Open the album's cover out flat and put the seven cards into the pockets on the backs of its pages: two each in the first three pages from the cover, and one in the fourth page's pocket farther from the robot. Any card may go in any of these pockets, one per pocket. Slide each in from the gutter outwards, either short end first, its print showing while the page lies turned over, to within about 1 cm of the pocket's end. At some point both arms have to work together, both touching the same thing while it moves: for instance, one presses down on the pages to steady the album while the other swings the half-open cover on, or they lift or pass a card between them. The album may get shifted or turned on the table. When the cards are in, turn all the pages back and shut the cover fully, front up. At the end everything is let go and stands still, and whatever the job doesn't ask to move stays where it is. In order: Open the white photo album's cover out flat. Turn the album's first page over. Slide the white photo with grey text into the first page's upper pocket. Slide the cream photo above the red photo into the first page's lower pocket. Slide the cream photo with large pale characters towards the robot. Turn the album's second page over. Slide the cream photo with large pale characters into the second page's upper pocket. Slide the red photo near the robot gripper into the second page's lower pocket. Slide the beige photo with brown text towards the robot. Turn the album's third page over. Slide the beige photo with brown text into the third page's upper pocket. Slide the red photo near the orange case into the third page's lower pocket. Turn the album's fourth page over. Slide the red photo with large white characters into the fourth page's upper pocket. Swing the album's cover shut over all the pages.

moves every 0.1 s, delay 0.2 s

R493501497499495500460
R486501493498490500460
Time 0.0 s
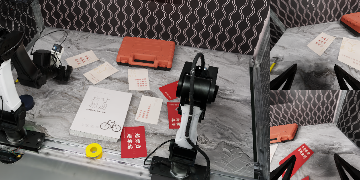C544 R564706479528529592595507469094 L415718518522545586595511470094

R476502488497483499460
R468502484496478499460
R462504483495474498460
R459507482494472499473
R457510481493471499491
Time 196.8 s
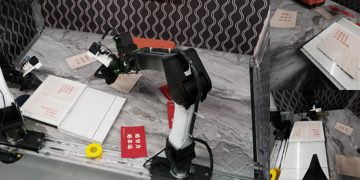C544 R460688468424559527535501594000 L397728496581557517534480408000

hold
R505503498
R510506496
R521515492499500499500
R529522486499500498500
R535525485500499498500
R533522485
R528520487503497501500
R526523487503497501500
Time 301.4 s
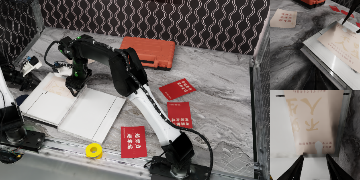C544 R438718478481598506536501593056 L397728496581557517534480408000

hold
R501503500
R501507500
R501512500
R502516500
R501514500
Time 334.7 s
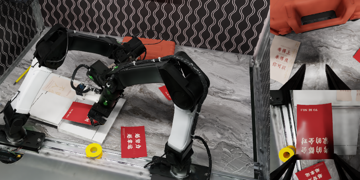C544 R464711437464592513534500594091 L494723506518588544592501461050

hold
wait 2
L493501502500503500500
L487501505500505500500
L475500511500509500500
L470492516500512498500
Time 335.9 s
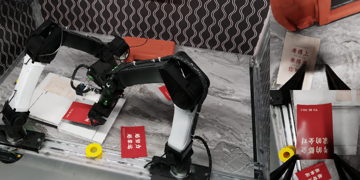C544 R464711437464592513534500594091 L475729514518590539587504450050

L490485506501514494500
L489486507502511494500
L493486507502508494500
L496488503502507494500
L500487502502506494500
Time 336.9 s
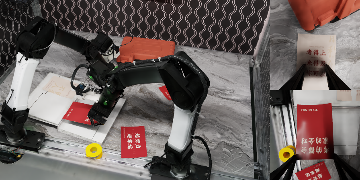C544 R464711437464592513534500594091 L467731518527589536578501438050

L494496499
L495496497
L496496496
L496496496
L496495496
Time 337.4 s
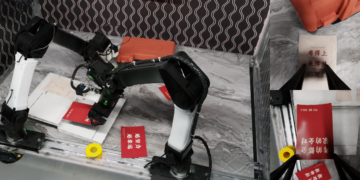C544 R464711437464592513534500594091 L466731519529588538578501437050

L496496496
L496496496
L498496496
L500496497
L502496498
L503496500
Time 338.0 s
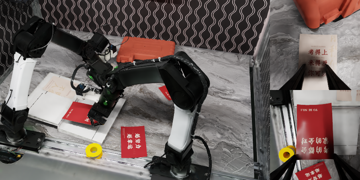C544 R464711437464592513534500594091 L464731518529588537578501437050

L503496501
L503496501
L503496502
L503496502
L503497502
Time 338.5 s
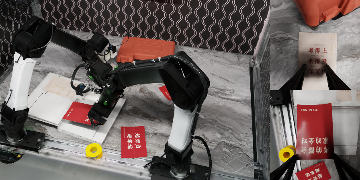C544 R464711437464592513534500594091 L464731517529589536578500437050

L503498502
L502498502
L502498502
L502498502
L502498502
L502498502
L502498502
L502498502
L502498502
L501500502
L501502502
L501504501
L500506500
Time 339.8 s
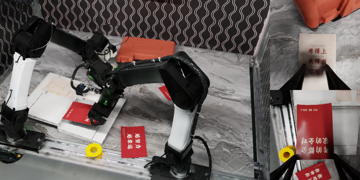C544 R464711437464592513534500594091 L465730518529588537578500437050

L500508499
L499511499
L498513498
L497515497498499502500
L497516496497499502500
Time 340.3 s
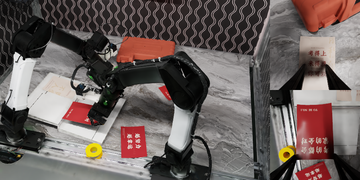C544 R464711437464592513534500594091 L466729519531587539578500437050

L496517495497499503500
L495517495497499503500
L495517496497499503500
L495517496497499503500
L495517496497499503500
L495516495497500503500
L495514496497500502500
L496509496
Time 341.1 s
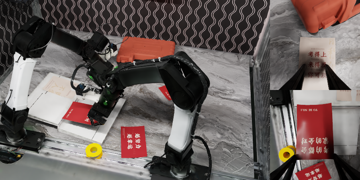C544 R464711437464592513534500594091 L466731519531587538578500437050

L496509495497500502500
L496509495497500502500
L496509495497500502500
L500500500500500500500
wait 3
L502500496499498500500
L505501491499496501500
L507501488498495501500
L510502483498494502500
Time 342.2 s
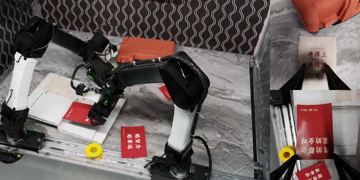C544 R464711437464592513534500594091 L466731519531587539579500438050

L511502482497494502500
L511503482497493502500
L512503485497492502500
L514503487497492502500
L515503488496491502500
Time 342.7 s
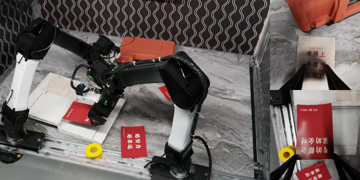C544 R464711437464592513534500594091 L471731515527587542583501444050

L515503489496491502500
L515504489496491502500
L515504489497491502500
L515503488497491502500
L515503488496492502500
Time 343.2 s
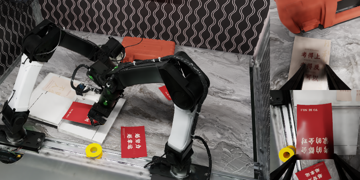C544 R464710437464592513534500594091 L478731514523586545588501453050

L515503487496492502500
L515503487496492502500
L514503487496492501500
L513503488496493501500
L510503489496493501500
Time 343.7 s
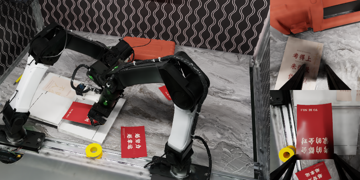C544 R464710437464592513534500594091 L485731512518586547592502462050

L506504490496495501500
L506504490496496501500
L507504489496497501500
L509504489496497501500
L511504488497497501500
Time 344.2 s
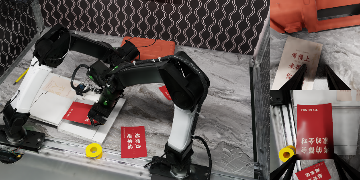C544 R464710437464592513534500594091 L488731511515586548595501469050

L508504489496498501500
L504504490496499501500
L502503490496500501500
L501504491496500501500
L501503491496500501500
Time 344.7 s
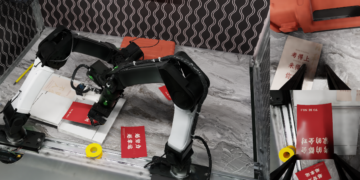C544 R464710437464592513534500594091 L490731511514586549596501471050

L500500500500500500500
hold
hold
hold
hold
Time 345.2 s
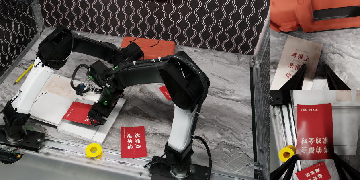C544 R464710437464592513534500594091 L490731511513586549596501472050

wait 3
L504500498
L508500496499500500500
L511501494
L515501492
L515501490498500499500
L514501490497500499500
L510501492497499499500
L509501492497499499500
L509501492497499499500
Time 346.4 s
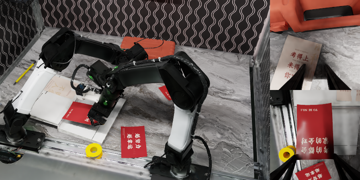C544 R464710437464592513534500594091 L495731509514586549596501471050

L509501491497499499500
L510501491497499499500
L510501491497499500500
L510502491497499500500
L508502492
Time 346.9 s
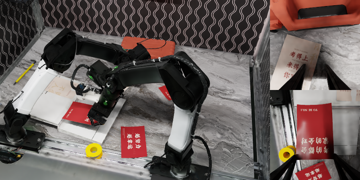C544 R464710437464592513534500594091 L498731507515587548596500471050

L505502494
L502502495
L502502496
L500500500500500500500
hold
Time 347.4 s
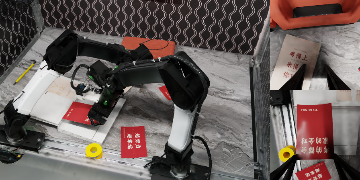C544 R464710437464592513534500594091 L499731507515587547596499472050

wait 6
L501498500
L501496500
L501491501
L502487501
L502482501
L502476502
L501468505
L500460508503499498500
L494449511504499497500
L489438514505500497500
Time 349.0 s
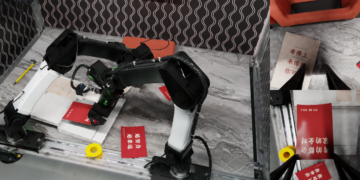C544 R464710437464592513534500594091 L499730504513589543595500470050

L490436515506500495500
L480437521507501494500
L470445526508502493500
L459456527508503494500
L472462525508503494500
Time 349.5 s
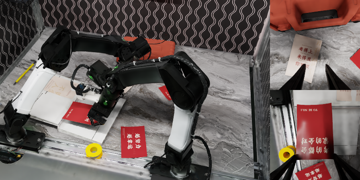C544 R464710437464592513534500594091 L493721505513590541595500469050

L477463526509504493500
L478462526510505492500
L468463525510506492500
L476461526510505492500
L476459529511505491500
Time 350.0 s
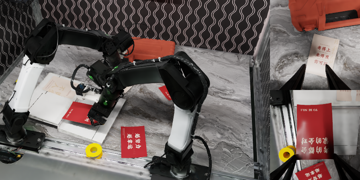C544 R464710437464592513534500594091 L477720509514591539594500466050

L477461529512506491500
L468464527511506492500
L476464525511505493500
L475462527512505493500
L474463526512506493500
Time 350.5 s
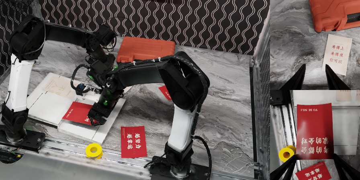C544 R464710437464592513534500594091 L463717515519590539593497463050

L467464526511507493500
L473464526511505494500
L473464526512506494500
L472465524512507494500
L466466524512508494500
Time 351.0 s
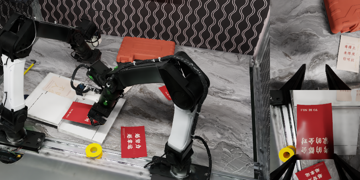C544 R464710437464592513534500594091 L450715521523588540591494460051

L472466524512506495500
L471466521513508495500
L470468517513510494500
L464468514513511493500
L470468516513509494500
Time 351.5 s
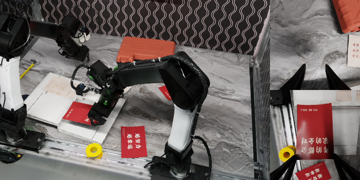C544 R464710437464592513534500594091 L437714524530587539588491453051

L472468512514511494500
L471470507514514493500
L465471502514516492500
L470471505514513494500
L472472501514515493500
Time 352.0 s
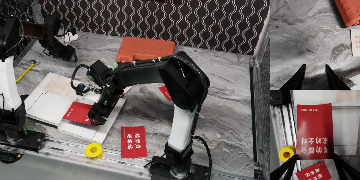C544 R464710437464592513534500594091 L422714524540584537583485446051

L473474495514517493500
L467476489513519492500
L472477492512515494500
R498502501 L474477490512517494500
R496502501 L473479488512519493500
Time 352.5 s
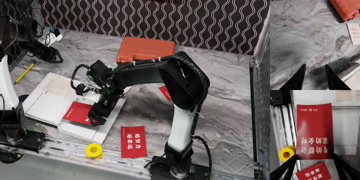C544 R464710437464592513534500594091 L407712522551578537574481435051

R494503502 L467481486511520492500
R494503502 L472483492510515494500
R492505503499500501500 L476487489510518493500
R491506504 L476490484510520492500
R491506504 L474492484510520492500
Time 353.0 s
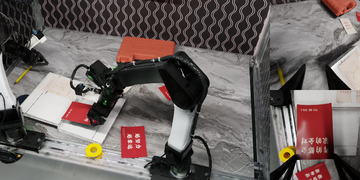C544 R463710437463592514534500594091 L396712517563571530561479423051

R490506503 L477502479509519491500
R489506503 L489507474509521490500
R490506502499501502500 L496508476508520490500
R490506502 L501507480508516492500
R491506502 L502503485508511494500
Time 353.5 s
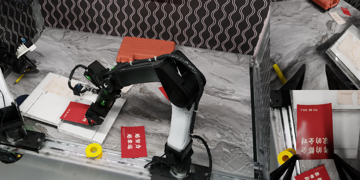C544 R461712438463592514534500594091 L387720509576563517540476412051

R492507501 L502500489508507496500
R492507501 L502501490506505496500
R493505501 L501500492504503496500
R494504501 L501499495503502497500
R495504501 L501498496503500498500
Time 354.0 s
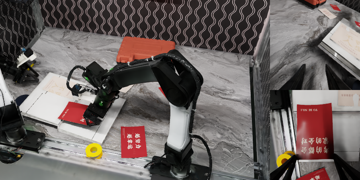C544 R459713439462591514534500594091 L389725504580559511528478407051

R496504501 L501498497503499498500
R496504501 L501499498503499498500
R496504501 L501498500504499499500
R497503500 L501498500504499499500
R498502499 L501496501503499499500
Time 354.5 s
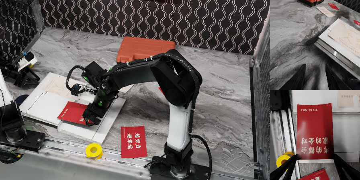C544 R458713439462591514534500594091 L390728502581558510527477407051

L499494503503499499500
L498493503503499499500
L497493502503499499500
L498493502
L498493502
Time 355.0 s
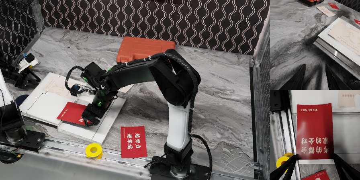C544 R458714439462591513535501594091 L390729502581558510528478406051

L499493502
L499493502
L499494501
L499495501
L499495501
L499495500
L499496500
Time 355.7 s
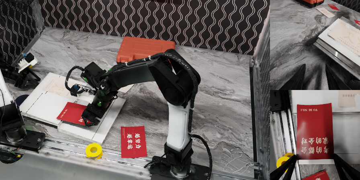C544 R458714439462591513535501594091 L390728502582556512528480406051

L499497500
hold
hold
hold
L500500501500500500460
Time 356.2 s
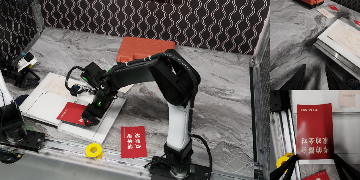C544 R458714439462591513535501594091 L390727502582556512528480406051

L500500501500500500460
L500500501500500501466
L500500501500500501487
hold
hold
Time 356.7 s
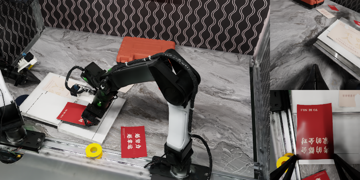C544 R458714439462591513535501594091 L390727502582556512528480406000

hold
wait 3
L504503498
L509505495500499500500
R500501500 L514507491
R501503500 L517507491
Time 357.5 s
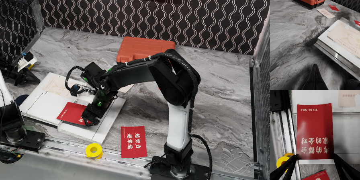C544 R458714439462591513535501594091 L390727502581557513529480406000

R500503500 L515506494501498500500
R500504500 L512504497
R501505500 L511502498
R501505500 L510501500
R501505500 L509501499
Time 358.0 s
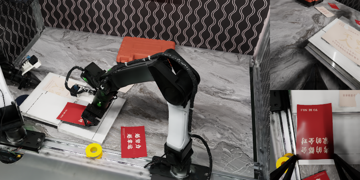C544 R458714439462591513535501594091 L395729498580558513530480407000

R502507499499499499500 L507499499
R503509499 L506496499
R503507499 L505496500
R503505499 L505497499
R503504499 L505499498
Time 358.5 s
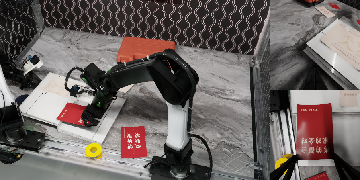C544 R457715439462591513535501594091 L396728498580559515531481407000

R503504499 L504500498
R503504499 L504501498
R504505499 L504500498
R503504499 L504501497
R503503498 L503501498
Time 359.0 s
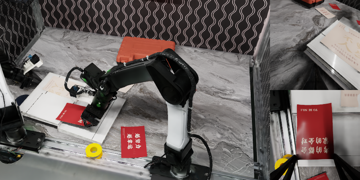C544 R457715439461591513534501594091 L397727498580558515531481407000

R503503498 L502501499
R503502498
R503502498
R503502498
R503502498
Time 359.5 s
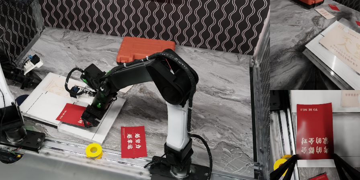C544 R457716439461591513534501594091 L397728498581557515531481407000

R502501498
R502501498
R502501499
hold
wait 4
R499500501
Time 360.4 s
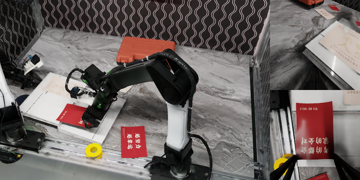C544 R458716439462592512533502594091 L398727498581557515531481407000

R498501501
R496501502
R494501504
R492501505
R490500506
R488498507
R487496508
R486495509
R485495509
